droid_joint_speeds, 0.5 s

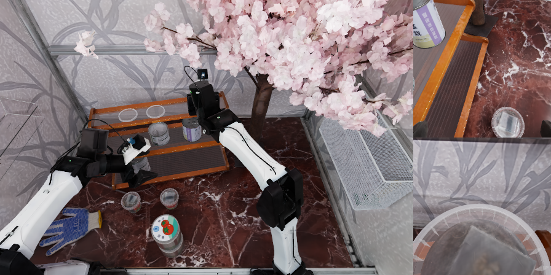R joints 34 116 118 -26 25 11, 529 -43 336, 93 10 -36, 10 -99 -1, 58. L joints -10 75 64 -38 42 39, 310 132 239, 36 -75 -56, -91 -41 -3, 93. Camera -112 -58 887, 63 0 -77, -1 -100 0

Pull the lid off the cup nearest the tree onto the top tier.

[0.00, 0.02, 0.07, -0.05, 0.00, 0.00, 0.44, 0.00, 0.01, -0.07, 0.02, 0.07, 0.10, 0.00]
